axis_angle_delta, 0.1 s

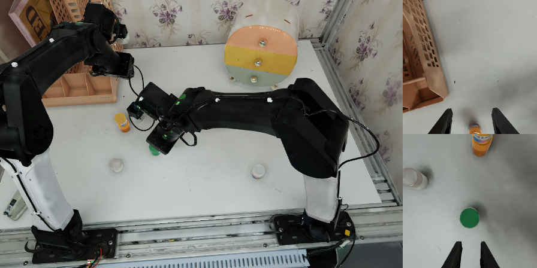R 255 88 85, 24 37 -90, 84 -55 0, 20. L 471 192 145, 44 -12 -89, -26 -96 0, 45. Camera -122 -8 718, 53 -3 -85, -7 -100 -1

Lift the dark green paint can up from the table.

right position: 0.1 0.2 0.3; rotation: -0.31 -0.66 -0.68 0.3; gripper: 0.0
left position: 0.0 0.0 0.0; gripper: 4.5
